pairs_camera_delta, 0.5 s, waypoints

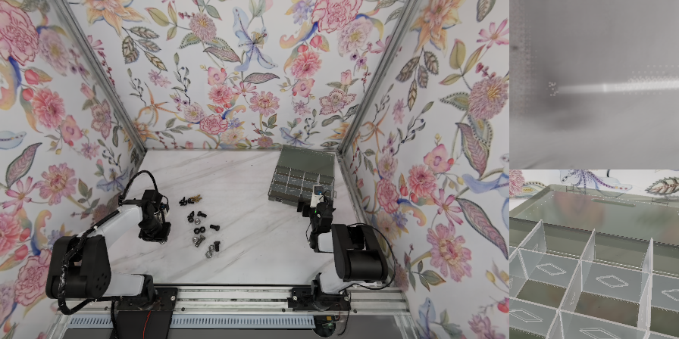R 251 121 933, 7 -54 84, 100 2 -7, 95. L -372 281 867, 1 65 76, 100 2 -3, 25. Camera 899, 0 -64 -77

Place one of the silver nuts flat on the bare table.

R: position x=+0 y=+0 z=+0 | L: position x=-38 y=+15 z=+28 rotation rx=+0.6 ry=+8.5 rz=+10.4 grip=-11
